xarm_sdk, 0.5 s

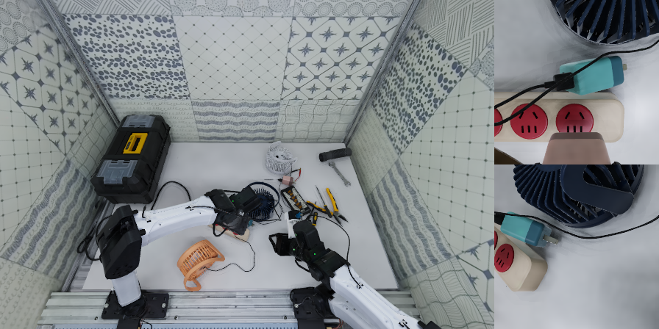R 201 -159 78, 54 51 -67, 16 -85 -51, 39. L 243 -16 103, 25 -9 -96, -41 -91 -2, 40. Camera -100 -50 884, 62 0 -78, 0 -100 0
right.set_servo_cartesian([200.8, -159.2, 77.6, -143.1, -32.7, -11.2])
right.set_gripper_position(369)
left.set_servo_cartesian([243.0, -16.0, 102.9, -179.0, -15.5, -24.4])
left.set_gripper_position(382)

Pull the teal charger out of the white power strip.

right.set_servo_cartesian([219.9, -147.0, 107.6, -119.0, -44.9, -8.1])
right.set_gripper_position(361)
left.set_servo_cartesian([243.0, -16.0, 103.0, -178.8, -15.5, -24.4])
left.set_gripper_position(0)
